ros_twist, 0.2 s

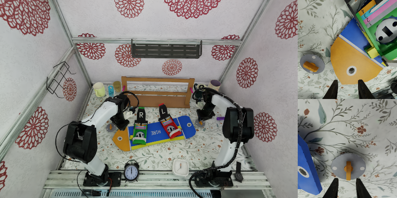R 358 -317 62, 0 0 -100, 19 -98 0, 29. L 269 222 108, 0 0 -100, -66 -75 0, 32. Camera -140 60 876, 64 -1 -77, 0 -100 1

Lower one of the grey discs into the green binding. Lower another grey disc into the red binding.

right_twist: {linear: {x: 0.000, y: 0.000, z: 0.000}, angular: {x: 0.00, y: 0.00, z: 0.00}}
right_gripper: {position: 0.030}
left_twist: {linear: {x: 0.039, y: 0.081, z: 0.000}, angular: {x: 0.00, y: 0.00, z: 0.74}}
left_gripper: {position: 0.033}
